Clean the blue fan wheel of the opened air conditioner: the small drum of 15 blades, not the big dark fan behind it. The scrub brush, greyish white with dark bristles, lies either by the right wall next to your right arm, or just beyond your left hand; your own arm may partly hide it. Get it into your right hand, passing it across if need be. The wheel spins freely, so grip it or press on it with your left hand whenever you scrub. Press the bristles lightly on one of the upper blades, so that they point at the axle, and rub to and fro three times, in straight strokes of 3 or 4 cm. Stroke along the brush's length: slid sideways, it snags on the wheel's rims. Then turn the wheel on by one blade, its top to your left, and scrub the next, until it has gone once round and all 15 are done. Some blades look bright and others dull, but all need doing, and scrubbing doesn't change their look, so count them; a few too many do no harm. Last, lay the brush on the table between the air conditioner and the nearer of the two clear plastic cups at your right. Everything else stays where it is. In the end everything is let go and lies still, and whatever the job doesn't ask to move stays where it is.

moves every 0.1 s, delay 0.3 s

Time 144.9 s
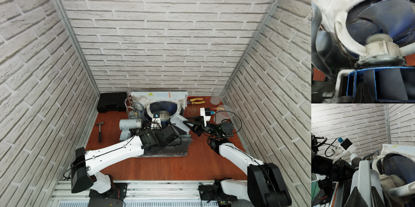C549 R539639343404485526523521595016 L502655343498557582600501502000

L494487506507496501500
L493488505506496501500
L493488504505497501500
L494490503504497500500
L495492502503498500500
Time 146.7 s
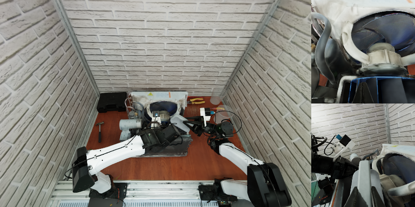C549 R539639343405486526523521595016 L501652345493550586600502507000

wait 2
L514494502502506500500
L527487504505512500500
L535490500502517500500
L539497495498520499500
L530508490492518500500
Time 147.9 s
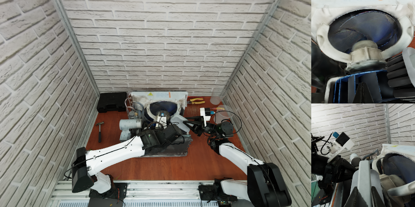C549 R539639343405486526523521595016 L511652343510555583599501487000

L488513496495495501500
L482517495493492502500
R499502500 L480519494492492503500
R498504500 L480521493491493503500
R494511500 L486520494492496503500
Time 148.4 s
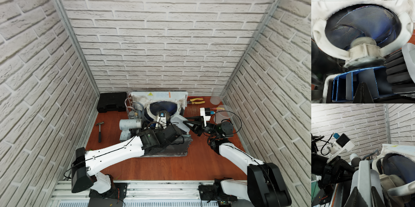C549 R539639343405486526523521595016 L509652343509556582600499490000

R491518500 L493517494493498503500
R493516499 L498515495495500503500
R493510495 L500514495495501502500
R489502496502497499490 L501513496496501502500
R483499499502496499490 L501513497496501502500
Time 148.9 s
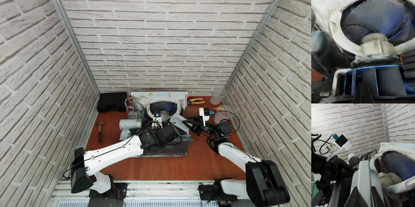C549 R539642345405486528524523594016 L504654342502559581600499498000

R477496501502494500490 L502512497496502502500
R474494502502494500490 L503511497497502502500
R474494502502494500490 L503511497497502501500
R475495501502494499490 L503510498498501501500
R488501499500496499490 L504509498498502501500
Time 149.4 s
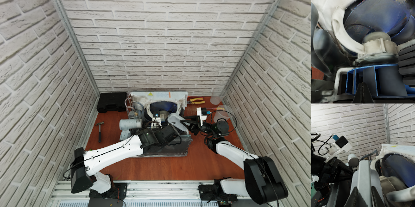C549 R534640346405484525522520596016 L503655342500560580600500499000

R501508496499499498490 L505508498497502500500
R511513493498501498490 L506507498497502499500
R516517490497502498490 L506507498497502499500
R519518487497502498490 L506507498497502499500
R517517484497500498490 L506507498497502500500
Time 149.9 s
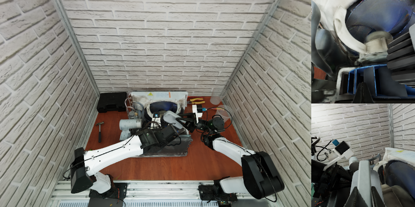C549 R530639347404483523520518596016 L502655342499560580600502500000

R503510487498497498490 L506507498497502500500
R490503491500494498490 L505507498497502500500
R481498495501492498490 L505507498497502500500
R475495497502491499490 L505507498497502500500
R473494498502491499490 L505507498497502500500
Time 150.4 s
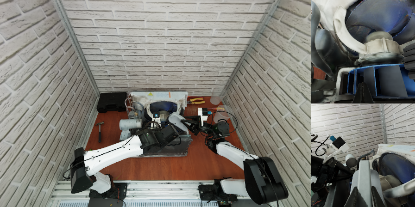C549 R537642347406484530526521594016 L502655342499560580600502500000

R474494499502492499490 L506507498497502500500
R487501496500496499490 L506507498497502499500
R500508494 L506507498498502499500
R511513492498501498490 L506506498498502499500
R516516489497501498490 L506507498498502499500
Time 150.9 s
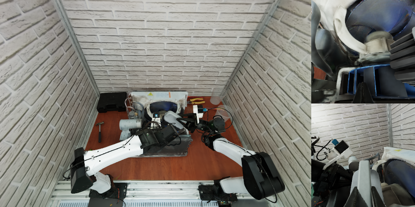C549 R530638347404483523519518596016 L502655342499560580600502500000

R518518486496501497490 L506507498497502500500
R517517484497500497490 L506507498497502500500
R504511487499497498490 L506507498497502500500
R491504491500494498490 L506507498497502500500
R481498495501492499490 L506507498497502500500
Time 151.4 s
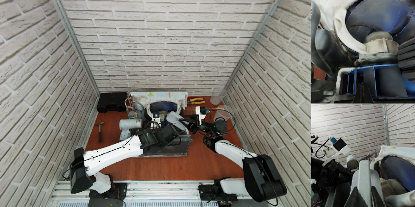C549 R536641347406484529525521595016 L502655342499559580600501500000

R475495497502491499490 L505507498497502500500
R473493499502491499490 L505507498497502500500
R474494499502493499490 L506507498497502500500
R487501497500496499490 L506506498497502500500
R500508494499499498490 L506506498498502500500
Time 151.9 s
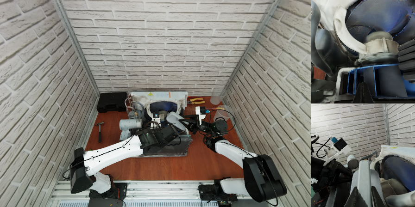C549 R532640347405483525521519596016 L502655342499560580600501500000

R511513492498500498490 L506506498498502500500
R516516490497501498490 L506506498497502500500
R518518487497501498490 L506506498497502500500
R517517484498500497490 L506506498497502500500
R515504484498498498490 L506506498497502500500
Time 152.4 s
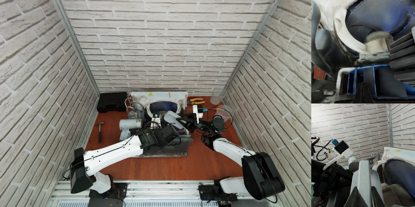C549 R532640347405483526522520595016 L502655342499560580600501500000

R512493485499496498490 L506506498497502500500
R507488487500496498490 L506506498497502500500
R502491488500495499490 L505505499498501500500
R498495490501495499490 L504505499499500500500
R497497492501496499490 L502500502502499500500
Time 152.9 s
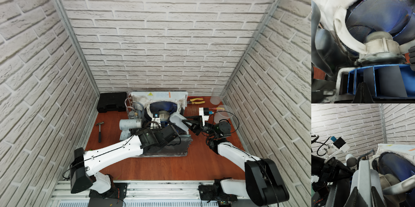C549 R539641346406485530527522594016 L502655342499560580600501500000

R497496493502496499490 L501497504504498500500
R498496494502497499490 L500494506506496500500
R497496493502497499490 L499492508507496501500
R497496493502497499490 L497490509509495501500
R498495494502497499490 L496487509510494500500
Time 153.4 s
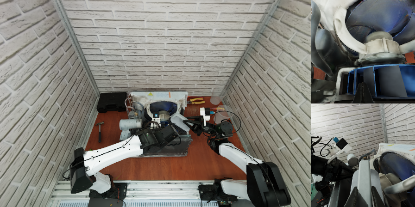C549 R540641345406486529526523594016 L502655342499559580600501500000

R499495495503498500490 L495485510510494500500
R499495497 L495485509510494500500
R499497498 L494486508509494500500
R500498499 L494486507508495500500
R500498499 L493487506508495501500
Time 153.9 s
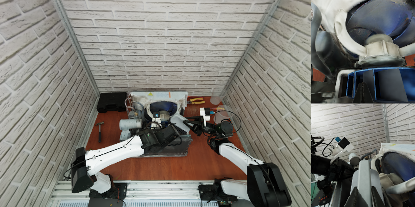C549 R539640344405486527524522594016 L502655343498557582600501502000

L493487506508495501500
L493487506507495501500
L493487506507495501500
L492488506506496501500
L493488505506496501500
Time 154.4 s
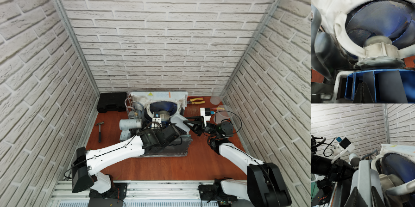C549 R539640344405485527524521595016 L503655344498555583600501502000

L493488504505497500500
L493490503504497501500
L495491502503498500500
L497493501
L498494501
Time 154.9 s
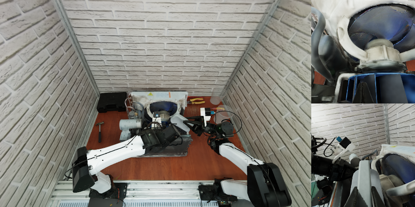C549 R539639343405485527524520595016 L502654345495552585600502505000

L499495500
L499496500
L500496499
L500497499
L499497499
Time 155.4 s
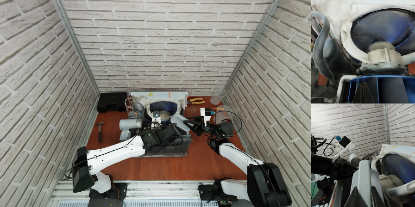C549 R539639343405485527524521595016 L501653345494551586600502506000

L499499499
hold
hold
hold
hold
